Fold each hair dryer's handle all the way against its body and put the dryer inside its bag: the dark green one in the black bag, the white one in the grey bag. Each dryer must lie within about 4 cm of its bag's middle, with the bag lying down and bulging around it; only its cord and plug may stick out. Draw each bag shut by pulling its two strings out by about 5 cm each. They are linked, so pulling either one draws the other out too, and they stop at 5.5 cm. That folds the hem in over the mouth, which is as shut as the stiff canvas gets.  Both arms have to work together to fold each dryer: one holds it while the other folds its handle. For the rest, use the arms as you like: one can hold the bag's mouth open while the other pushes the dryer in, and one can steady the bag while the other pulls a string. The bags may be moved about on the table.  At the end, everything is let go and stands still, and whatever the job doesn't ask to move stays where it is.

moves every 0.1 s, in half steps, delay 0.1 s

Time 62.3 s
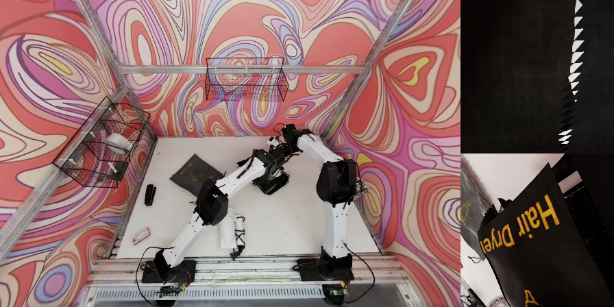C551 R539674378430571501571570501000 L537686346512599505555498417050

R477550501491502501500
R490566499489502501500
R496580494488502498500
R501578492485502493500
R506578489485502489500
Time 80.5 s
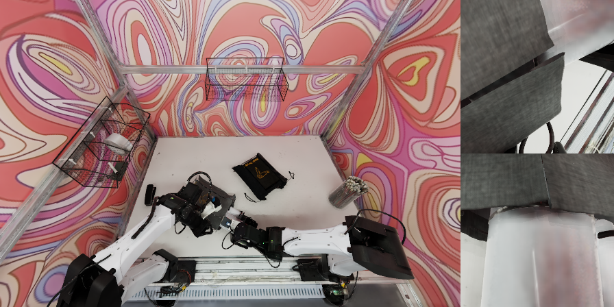C551 R501690305452571551546471584065 L477684298546588490558461429022

L494510494
L494510494
L493508496
L494506498
L496504499
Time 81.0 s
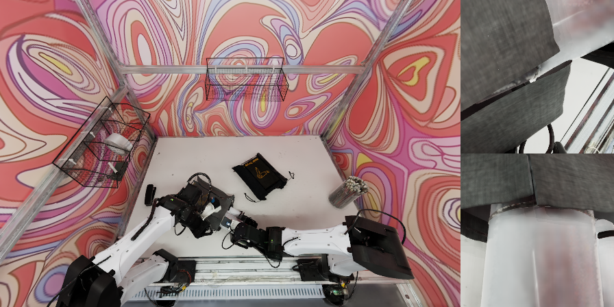C551 R501690305452571551546471584065 L476685297546588490559461430022

L498502499
hold
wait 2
R503508499
R503516497
R503514499
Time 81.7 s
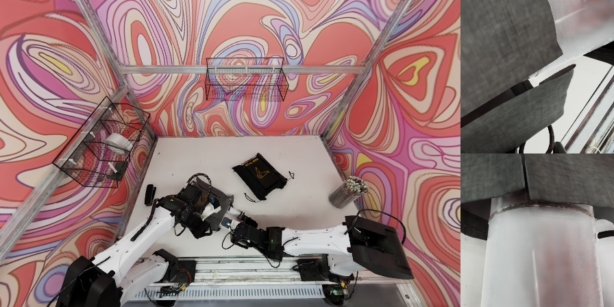C551 R502691305453572551546471584065 L476685297545589490560462430022

R498508499
R496502501502500501516
R496502501502500501516
R496502499502500501512
R508512496500500494500
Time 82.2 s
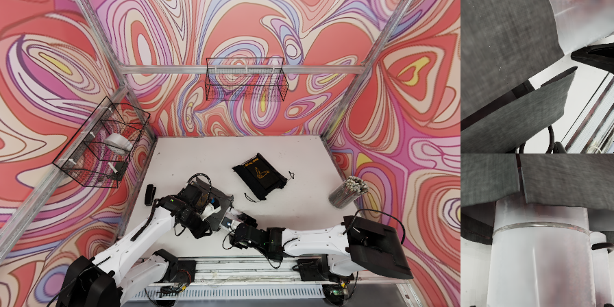C551 R500690306450569552547471583079 L476685297545589490560462430022

R512518496497500491500
R514520496497500491500
R528486478497500491500
R543452459497500491500
R556428451489508501500
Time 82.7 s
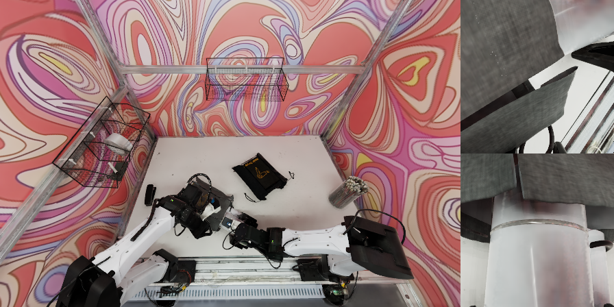C551 R501691306451570552547471583079 L476685297545589490560462430022

R559418450482514509500
R562448464465532518500
R564478471450544524500
R561498474438550530500
R558504471431552536500
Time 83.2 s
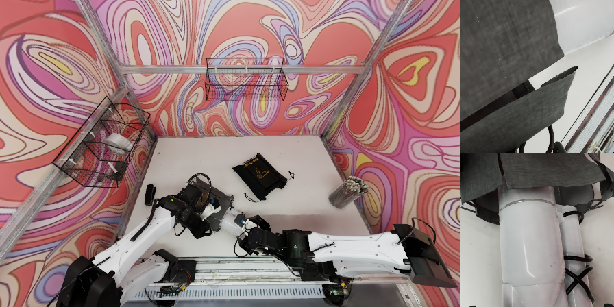C551 R511676298450571549561489579079 L476685297545589490560462430022

R558514471428554540460
R559522469426554541460
R548536469431546536460
R538548473439540533460
R521562475455526521470
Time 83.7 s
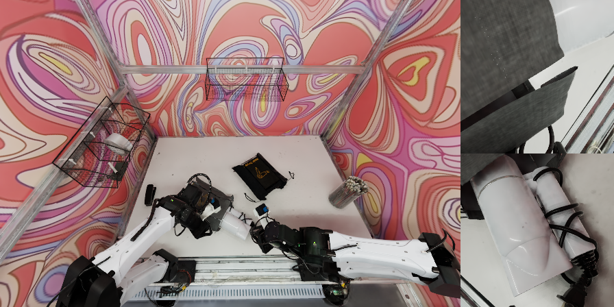C551 R520676296446574540579529553030 L476685297545589490560462430022

R504566482472514514495
R489560490486504512500
R480558498492502512500
R458536513498500518500
R439514526505498525500
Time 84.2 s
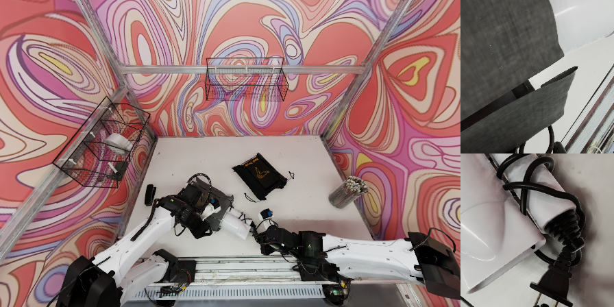C551 R524690293447578534584540537000 L476685297545589490560462430022

R421492535510498533500
R414482537513496536500
R412480538515494537500
R410474542517494537500
R405464545520494540500
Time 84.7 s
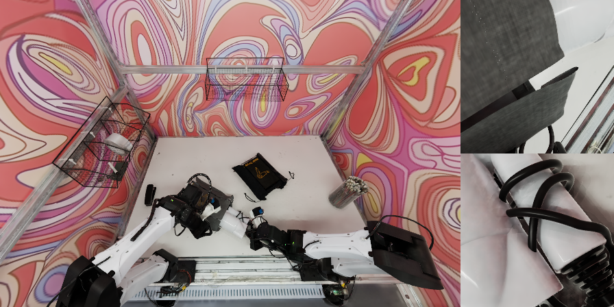C551 R513697300440571537580547537000 L476685297545589491560462430022

R398454547522494543500
R393444549523494545500
R398446549522494543500
R408446543522494543500
R415448540520494540500
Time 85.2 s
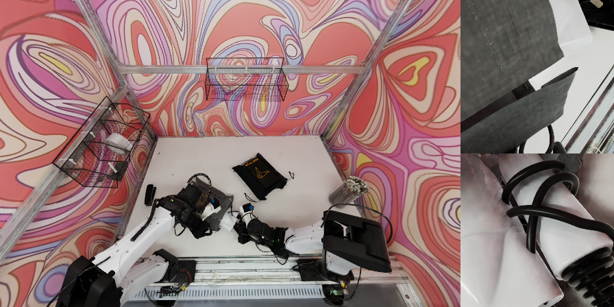C551 R499698308431558543572555541000 L476685297545589491561462430022

R424448534520494536500
R429448531518494533500
R436448527517494531500
R445450526516494528500
R456452519513494525500
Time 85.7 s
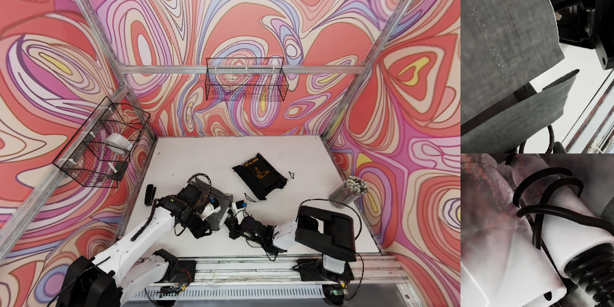C551 R490697313425547546565560546000 L475685297544589491561463430022

R464454513510494522500 L505496497
R472460508509494518500 L505496497
R480464504508494515500
R480468504506494513500
R482468505506496513500
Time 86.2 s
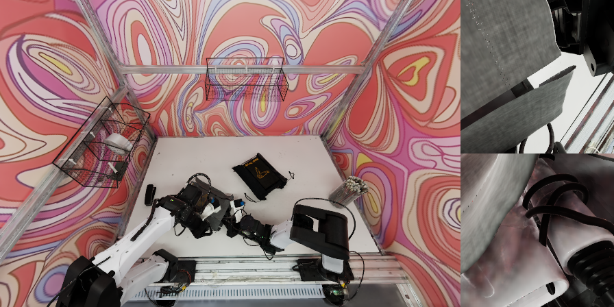C551 R487695314422542546562562548000 L476685297546588490560461430022

R484472503505496510500
R489476503505498510500
R494488500
R501502498
R505510497
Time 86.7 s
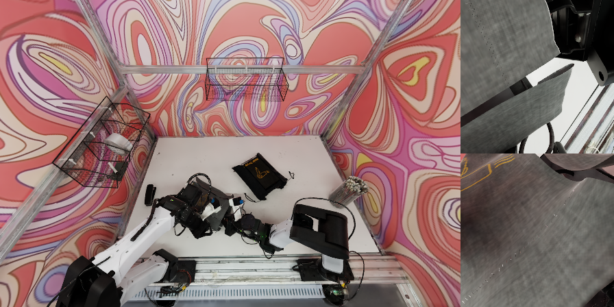C551 R484690315419535546557565551000 L476685297546588490560461430022

R505512497
R505512497497500495500
R505512497
R505512497
R505512497
R505512497
R504510499
R503508499
R503506499
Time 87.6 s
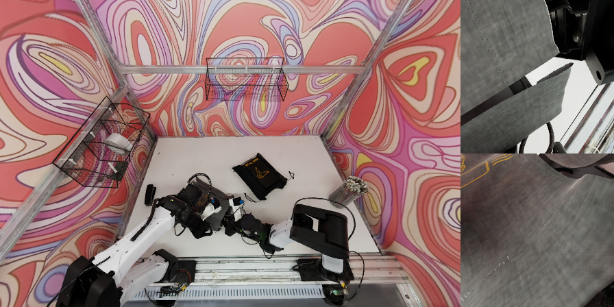C551 R484691315419536546557565550000 L476685297546588490560461430022

hold
hold
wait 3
R533492490
R563484481
R589470472
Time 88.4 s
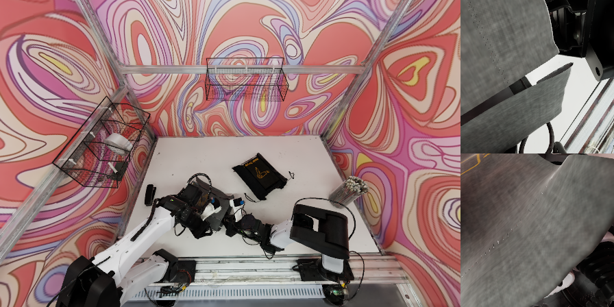C551 R487693314420539546559564550000 L476685297546588490560461430022

R586448476504500508500
R551452485505498510500
R521468494504498508500
R501484498
R499486497
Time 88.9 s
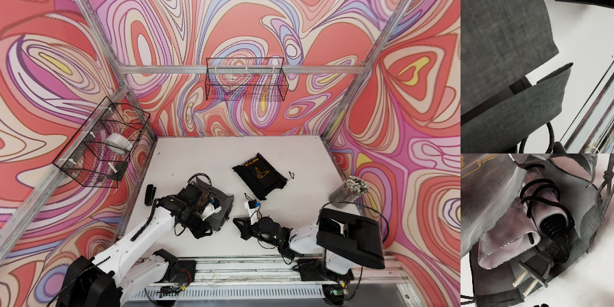C551 R500689310420538546559564549000 L476685297546588490560461430022

R499486497
R498486499
R498488499
R498488499
R500492500
R500494500
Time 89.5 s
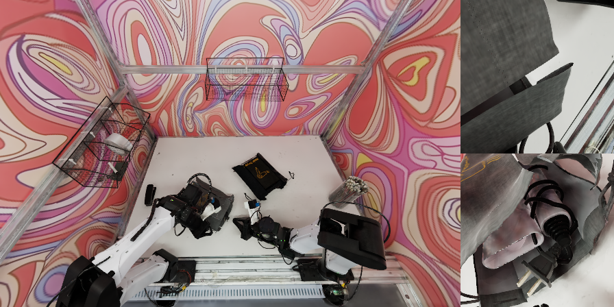C551 R500688310420538546558564550000 L476685297546588490560461430022

R498496499
hold
hold
R506474513489498494500
R515448524477496488500
